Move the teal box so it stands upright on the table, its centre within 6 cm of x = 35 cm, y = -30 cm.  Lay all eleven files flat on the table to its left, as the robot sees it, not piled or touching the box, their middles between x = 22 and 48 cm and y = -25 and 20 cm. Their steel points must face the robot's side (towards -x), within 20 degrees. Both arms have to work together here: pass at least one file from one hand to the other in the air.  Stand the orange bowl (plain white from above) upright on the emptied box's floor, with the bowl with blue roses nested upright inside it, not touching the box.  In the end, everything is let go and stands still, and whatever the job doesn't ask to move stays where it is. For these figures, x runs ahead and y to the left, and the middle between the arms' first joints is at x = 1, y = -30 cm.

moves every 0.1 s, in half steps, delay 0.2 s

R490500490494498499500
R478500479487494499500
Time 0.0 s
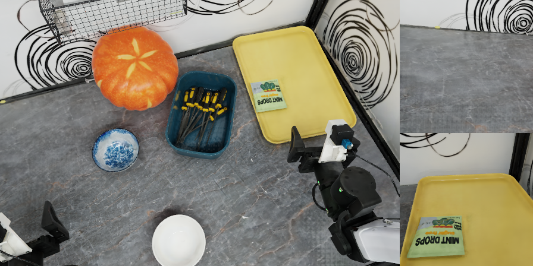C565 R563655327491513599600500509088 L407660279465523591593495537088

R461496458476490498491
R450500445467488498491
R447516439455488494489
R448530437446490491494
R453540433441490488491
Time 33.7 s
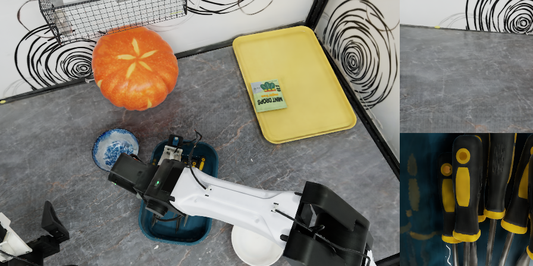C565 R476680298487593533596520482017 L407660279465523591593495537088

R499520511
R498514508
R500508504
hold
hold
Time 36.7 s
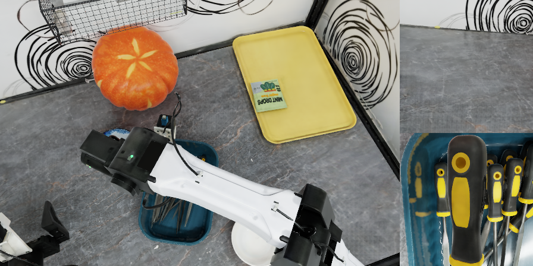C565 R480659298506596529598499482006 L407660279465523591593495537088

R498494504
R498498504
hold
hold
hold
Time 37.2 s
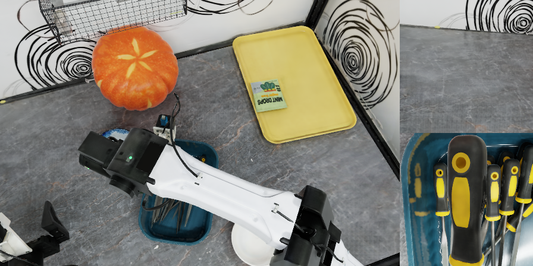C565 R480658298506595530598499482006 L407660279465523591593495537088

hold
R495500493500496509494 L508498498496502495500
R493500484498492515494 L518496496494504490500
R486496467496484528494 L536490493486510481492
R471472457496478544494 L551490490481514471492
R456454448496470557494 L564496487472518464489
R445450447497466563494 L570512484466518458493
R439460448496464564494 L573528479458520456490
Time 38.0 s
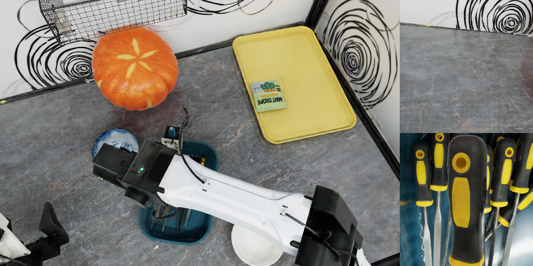C565 R483664293502596526599502486006 L412655278470527592594490533079

R440468447495464563494 L575532475454520454494
R439468446495464563494 L575528471454520454491
R437462445496462564494 L577518472459518454494
R436456442497462567494 L578512470459518454490
R437452440497462567494 L579508468461518455493
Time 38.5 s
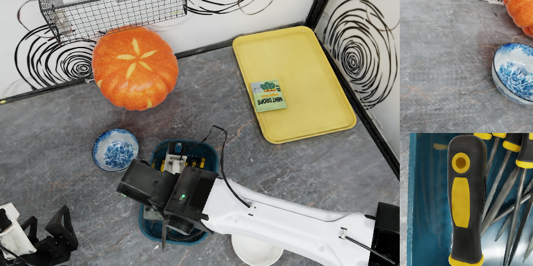C565 R480663283472594520596529500006 L425653277491547588593473525064

R439448441497462567494 L577502467462518456490
R439446441499460568494 L577498467465520456494
R444444448500464562494 L577496467465520456491
R449442456501468556494 L578494470465520456493
R455440470503476545494 L581494469464520457490
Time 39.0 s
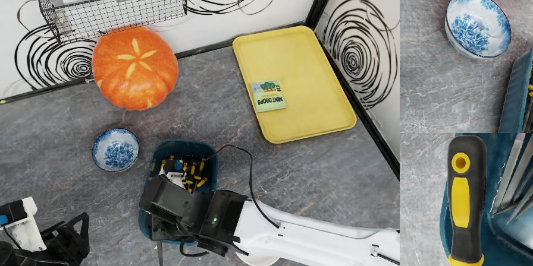C565 R475665273445583508583554512006 L439652273514563577587455521049

R463442480506482535494 L575494471466518458494
R472446485505486528494 L558494473473514467500
R480452487505488523494 L549494477477512471494
R484456487505488521494 L544494479480510475494
R486458488505488519494 L541490484482510479500
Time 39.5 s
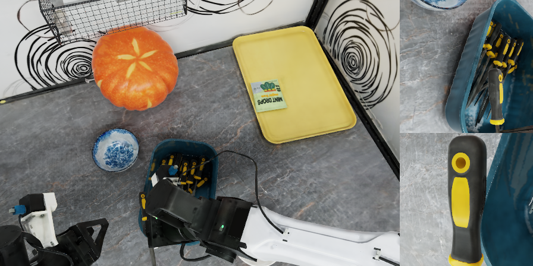C565 R471663270434575503575564517006 L451650270536568563577440521037

R488462489505490516494 L535488487486508481500
R490474492505494512494 L529488489486508483500
R495490497502496505494 L527490488488506484500
L527490488488506484500
R502504501 L529490489488508484500
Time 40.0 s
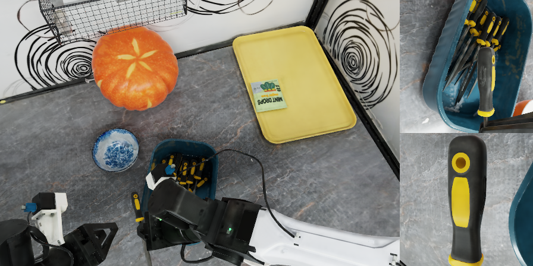C565 R469657269428570502568570522006 L456649268546569556572434522033

R501506503 L523490492491506488500
R501506503 L517490494491504491500
R501506503 L511492492494502494500
R501506503 L507492495496502495500
R501504503 L507492495496502495500
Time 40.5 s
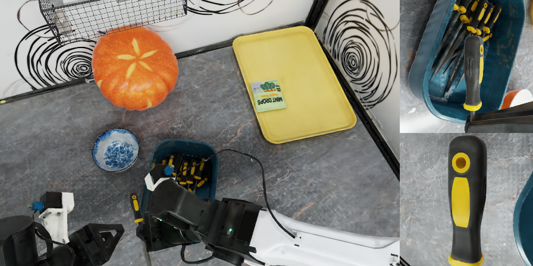C565 R469657268427569501567571523006 L460649267552568552568431524033

R501504503 L506492497
R501504503 L506494497
R501504503 L504498497
R502504501 L502502496
R500504500
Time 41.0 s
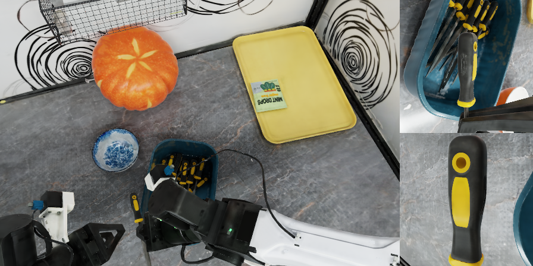C565 R469657268427569501567571523006 L461647267553568550567430524033

R500504500
R500504500
hold
R500504500
L503508520
L509518537504502502500
L513526555506502501500
L515524561510502503500
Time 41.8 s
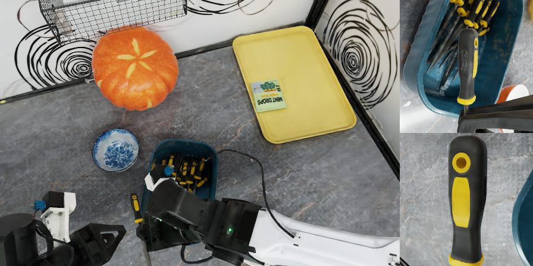C565 R469657268428569501567570523006 L461648266554569549567430525033

L508510552512500502500
L508506548512498502500
L507504541512498502500
L509508537510498503500
L506506531510496503500
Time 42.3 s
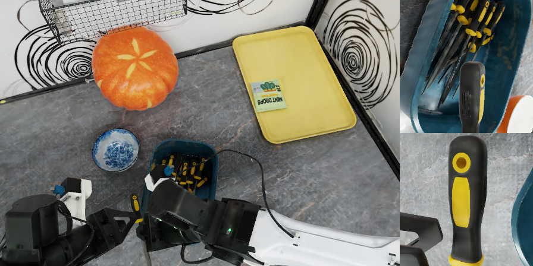C565 R469657268428569501567570523006 L464655274556569547567430524033

L503504527509496505500
L503504524507496504500
L504508523507496504500
L504510523505496503500
L503506520507496504500
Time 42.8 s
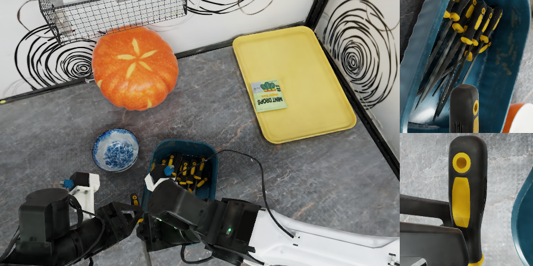C565 R469657268428569501568570523006 L467657277556568547567429523033

L502508517505496503500
L498504515505496503500
L496504511505496503500
L494504511504496505500
L495504509504496505500
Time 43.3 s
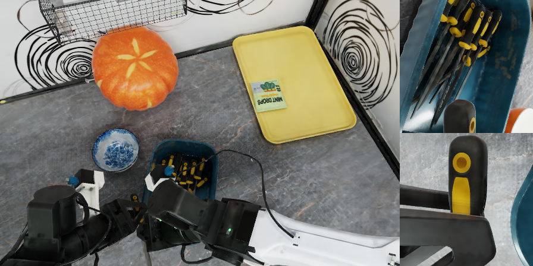C565 R469657268428569500568570522006 L468658279556568548567429522033

L495504509
L496504507
L495504504504498502467
L496504503502498501467
L500504500500500500487
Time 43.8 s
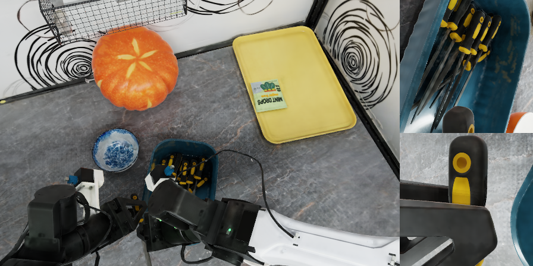C565 R469657268428569501568570522006 L468658280554568550568430522024

L500504500500500500487
L499504497500500500487
hold
hold
hold
hold
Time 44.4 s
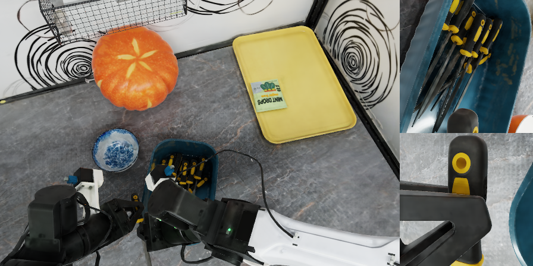C565 R469658268428570501568570522006 L468658280554567550567430522014

hold
R500498500502500501516
R500496500502500501516
R500496500502500501513
hold
hold
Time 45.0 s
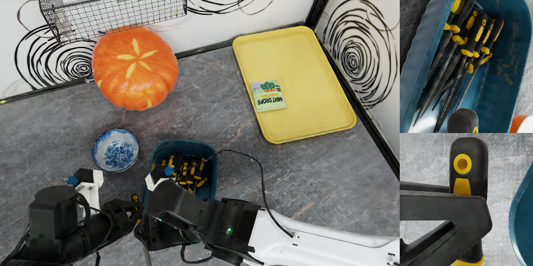C565 R469658268428570501568570522020 L468659280554568550568430522014

hold
R518480501
R535464499
R556448499
R572442498
R587464500499494493500 L489502503498500508490
R595486498500490484500 L478506506493500517490
R601512499502480476500 L461512513491500529490
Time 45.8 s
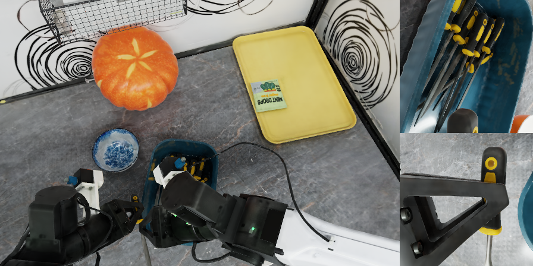C565 R475646269425566503565573523021 L467659280554568550568430522014

R604524498504474472500 L448516519488500539490
R607532497507468472500 L440528517484498546490
R606534494507466470500 L436538513482496549490
R605534492507464472500 L436546508481496551490
R606532490507462472500 L437550506481496551490
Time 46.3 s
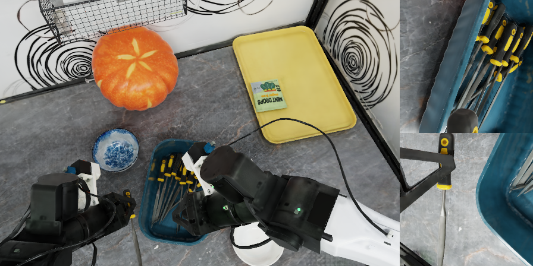C565 R491643274431572501569566530021 L461661283540579546580445525014

R605528492507462474500 L442554507481496551490
R603522491507462474500 L445556509483496552490
R601518492506460476500 L452560508483498552490
R599514491506460476500 L454560509484498553490
R598510492508460477500 L459554507488496546490
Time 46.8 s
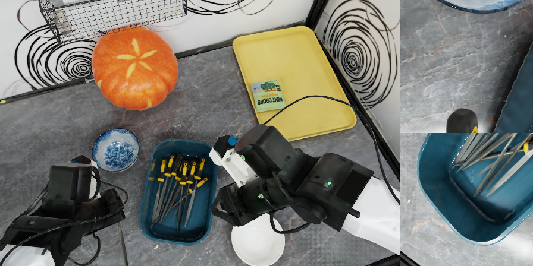C565 R507647278442581496572554543021 L452670284518591537591470530014

R596508491507460479500 L464550507490496538490
R598508492507460479500 L472548505494496527490
R598508492508462477505 L478550506499496518490
R598510492506460476505 L486542508503496511490
R595510493506462476500 L489536503502496508490
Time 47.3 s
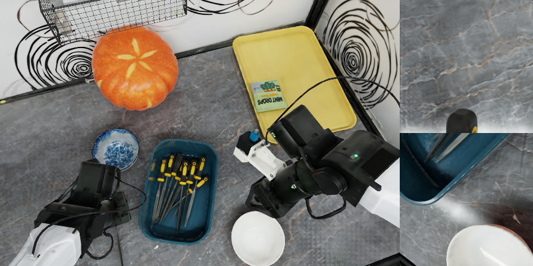C565 R526649282455589492569540560022 L447682284494596528595497531014

R570508489503468481500 L494526503502498505490
R557522484502472483500 L494522503
R545532481499474486500 L495522502
R543538480499478486500 L494526499
R535534478495484488500 L495522497
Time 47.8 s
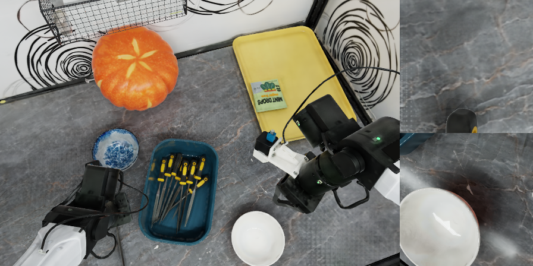C565 R539651285465594492562529573025 L446686285492595530595498531014

R521534478493490492500 L493518496
R511532481494492494500 L493514496
R509534480493496496500 L493514496
R506534481493496496500 L493514496497498505490
R504532480493496496500 L494514494495496504490
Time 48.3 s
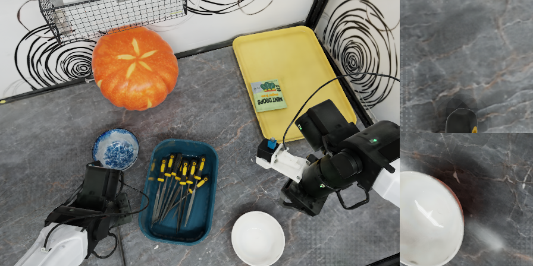C565 R543655285470595492558525577025 L446688285492595530595498531014

R503530481493496496500 L494512494
R503532479493496496500 L494510494
R504528480490498497500 L496510495
R505524478490498497500 L498510495
R505518478490498497500 L498510495
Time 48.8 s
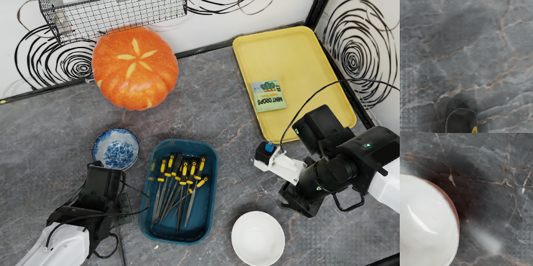C565 R542658285470595493558524578025 L446688285490595530595500531014

R508518477489498496500 L499510493
R509518475489498496500 L499510493
R507518474489498496500 L499510493
R505514478490498497500 L499510493
R504508484492498498500 L499510493
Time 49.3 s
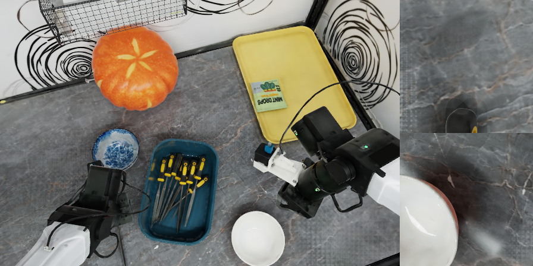C565 R543660285470595492558524578025 L446688286490595530595500531014

R501502489 L499510493
R500502491 L500510491
R501500494 L500510491
R500500496 L500510491
L500510491
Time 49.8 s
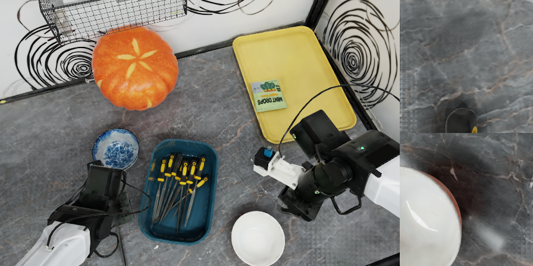C565 R543661283471595490558526577025 L446688286490595530595500532014

L500510491
L500510491
L500510491
L500510491
L500510491
L500504496
L500498500
L500496500496500498514
L501496498498500499509
L501464494498500499506
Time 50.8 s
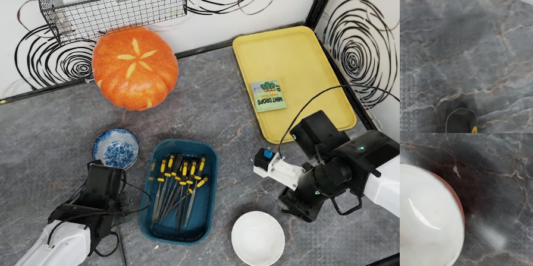C565 R543661283471595489557527578025 L446688286490595530595500532014

L505434491
L516390495499508497500
L530350507505514498500
L545342518510522499500
L559360514508528498500
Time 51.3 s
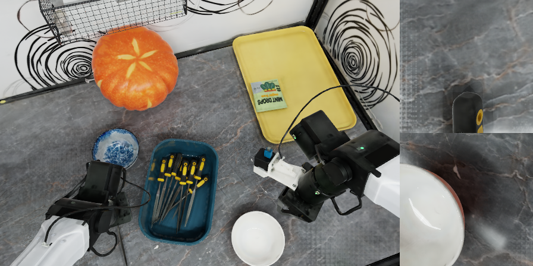C565 R543661283471595489557527578025 L445684284488596524595504532022

L567410503502536501500
L573444499498544504500
L582464504498548504500
L586476513499550502500
L589480517502550501500
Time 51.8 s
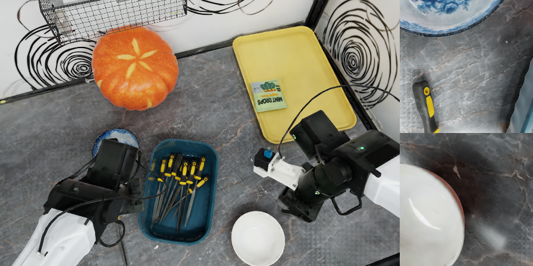C565 R543661283471595489557527578025 L455667289492595529599504517022

L585478520503548499500
L564472517504536497500
L554476518505534498500
L549480515504532497500
L548482517504532497500
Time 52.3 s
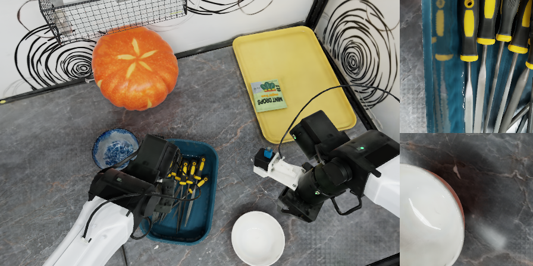C565 R543661283471595489557527578025 L472668291497596528599507487022

L537486520505524496500
L527488517506516494500
L518486517508510493500
L516484520508508493500
L515484522509506491500
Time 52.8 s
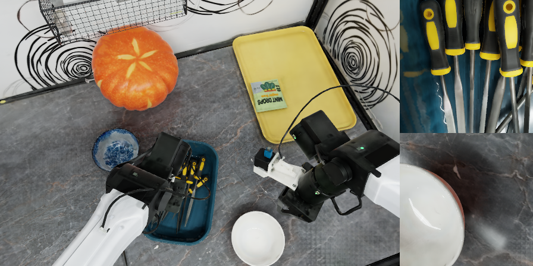C565 R543661283471595489557527578025 L476672293498597525596509475022

L514488519508506493500
L513488521509506491500
L513484521509506491500
L511480517508504493500
L508478514508504493500
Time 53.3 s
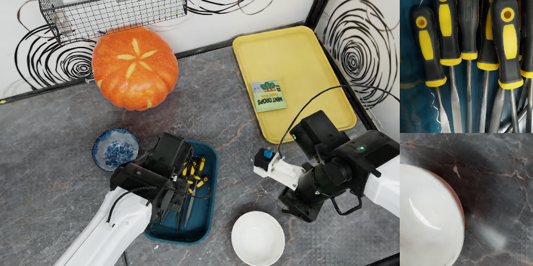C565 R543661283471595489557527578025 L477674294498597526596509474022

L509476512508504493500
L509474512508504493500
L508474511507504492500
L507476508506504494500
L505476507506502494500
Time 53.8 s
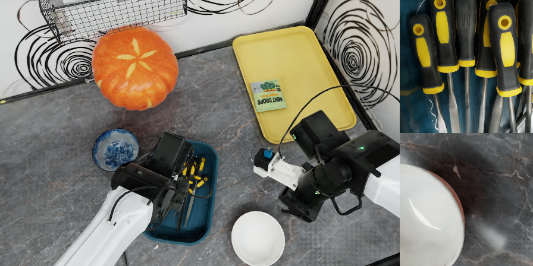C565 R543661283471595489557527578025 L477675295499596527596508473022

L505476507506500497500
L503476506506500497500
L503478506506500497500
L502482505
L501490503
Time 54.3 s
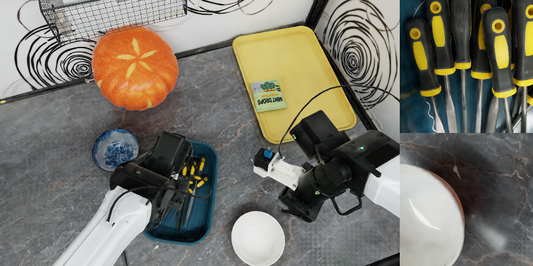C565 R543661283471595489557527578025 L478674296501596528596507472022

hold
hold
hold
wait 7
L497520505497498494486
L495532509495498488486
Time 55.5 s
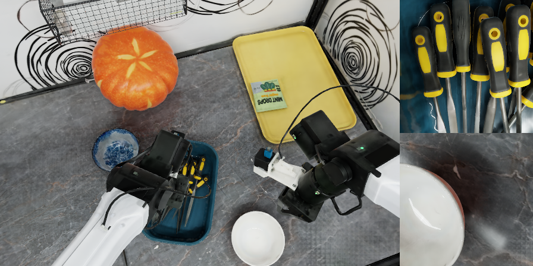C565 R543661283471595489557527578025 L478672296502595530596506472022

L492540510493498487494
L497548505493500492500
L506552501493502496500
L510554499492502498500
L508556498491502500500
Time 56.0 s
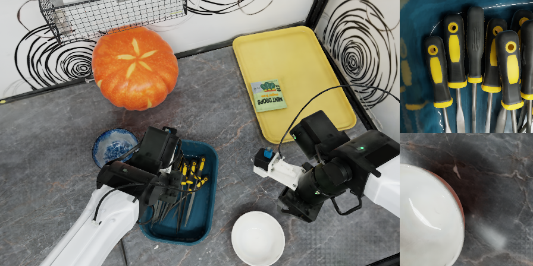C565 R543661283471595489557527578025 L476673299507595531597501475007

L506552497493502501500
L505550496492502502500
L502550496492502502500
L503546495492502502500
L501540494494502503500
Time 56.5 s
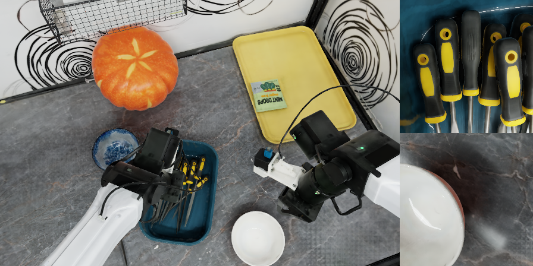C565 R543661283471595489557527578025 L477677300508595531597500474007

L501534494495502502500
L500532491493502501500
L501532489492502502500
L501532489492502502500
L500528491494500503500
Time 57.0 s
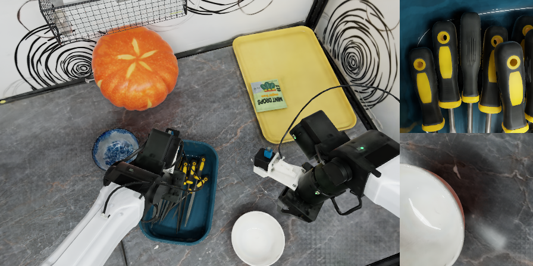C565 R543661283471595489557527578025 L478678301508595531597500474007

L499520493
L500508496
hold
hold
hold
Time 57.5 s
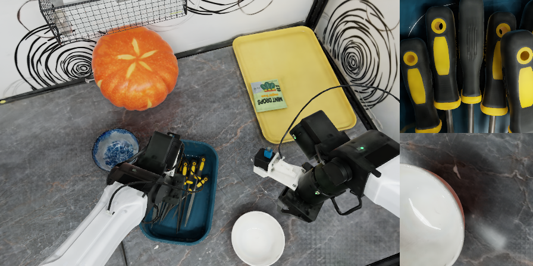C565 R543661283471595489557527578025 L477682300507596528597500474007

L505508503
L508516507
L509526509
L509528509
L508524511
L508528511
L505528507
L504526502
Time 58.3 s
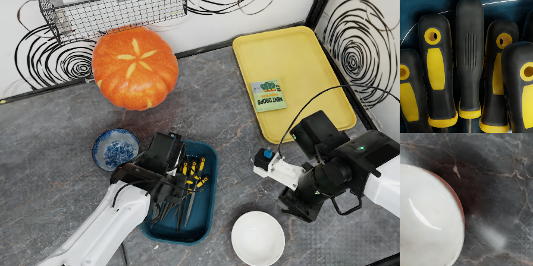C565 R543661283471595489557527578025 L478685301508595529596500474007

L503528499
L502528496495500502500
L500528496493500501500
L500526496493500501500
L500526496495500502500
L500526496495500502500
L498528492494500503492
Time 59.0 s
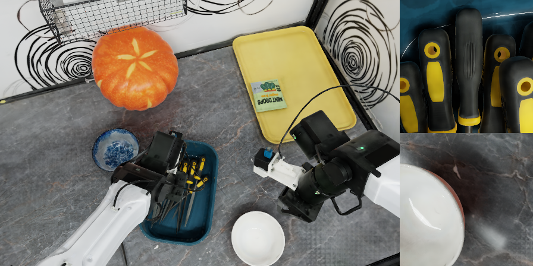C565 R543661283471595489557527578025 L479685303508595531596500474007

L498528492494500503492
L493520492494498503500
L493514487494498503500
L492490482494498503500
L490470476494500503500
